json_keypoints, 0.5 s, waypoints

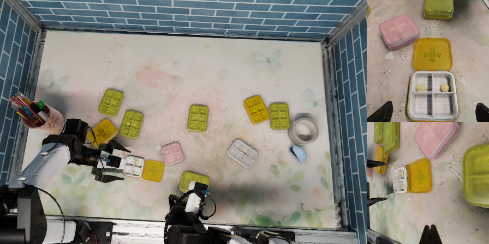R 125 6 72, 56 51 -65, -15 -71 -68, 1. L 228 179 52, -12 -79 -60, -99 16 -1, 88. Camera 174 -27 948, 23 1 -97, 5 -100 0
{"right": {"points": [57.7, -55.4, 150.4, 126.6, 13.1, 79.1, 123.4, -1.9, 64.8]}, "left": {"points": [242.1, 273.6, 124.1, 174.3, 187.3, 51.5, 281.1, 170.4, 52.4]}}

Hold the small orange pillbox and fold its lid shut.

{"right": {"points": [57.7, -55.4, 150.4, 126.7, 13.4, 79.4, 123.4, -2.2, 64.4]}, "left": {"points": [245.5, 266.9, 85.4, 175.2, 182.3, 13.4, 281.0, 163.5, 12.3]}}
